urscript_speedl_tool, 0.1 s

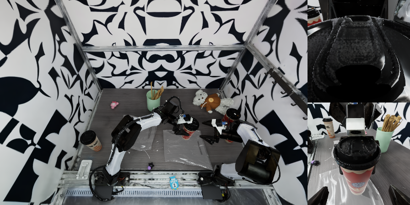R 289 702 356, -91 23 35, 36 -1 93, 87. L 216 746 382, 87 38 -32, -35 1 -94, 75. Camera 895, 0 78 62, 100 0 0

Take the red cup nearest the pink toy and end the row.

speedl(in_tool([-0.001, 0.032, 0.026, -0.07, 0.03, 0.06]), a=5) # right
rq_move(0) # right
speedl(in_tool([0.000, 0.000, 0.000, 0.00, 0.00, 0.00]), a=5) # left
rq_move(44) # left
